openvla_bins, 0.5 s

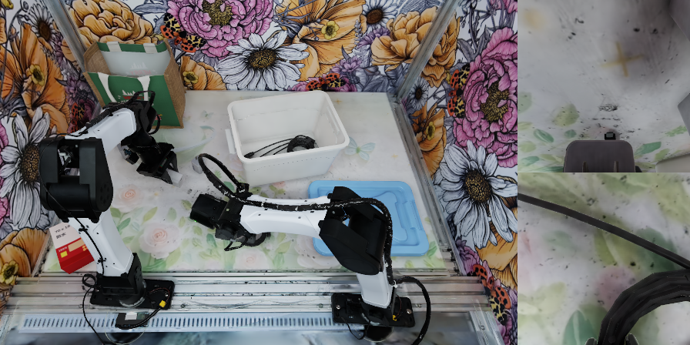R -57 157 863, -2 21 98, 99 14 -1, 16. L -254 11 901, 33 60 73, 36 -80 48, 34. Camera 844, 2 -55 -83

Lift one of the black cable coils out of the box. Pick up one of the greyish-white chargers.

129 133 134 128 128 127 0 128 128 128 128 128 128 0
